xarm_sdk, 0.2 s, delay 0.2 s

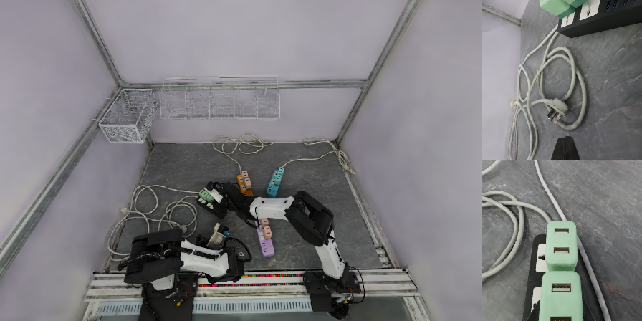R 326 160 66, 45 67 -60, 83 -55 1, 26. L 151 203 85, 77 45 -45, -14 -57 -81, 0. Camera -109 41 884, 63 -1 -77, -2 -100 0
right.set_servo_cartesian([325.6, 160.1, 65.5, 179.3, -53.4, 57.1])
right.set_gripper_position(243)
left.set_servo_cartesian([151.2, 202.8, 84.6, -119.0, -22.2, -48.2])
left.set_gripper_position(0)

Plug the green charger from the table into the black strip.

right.set_servo_cartesian([325.7, 159.9, 53.8, 179.3, -54.3, 57.1])
right.set_gripper_position(0)
left.set_servo_cartesian([151.1, 203.0, 84.8, -119.0, -22.1, -48.2])
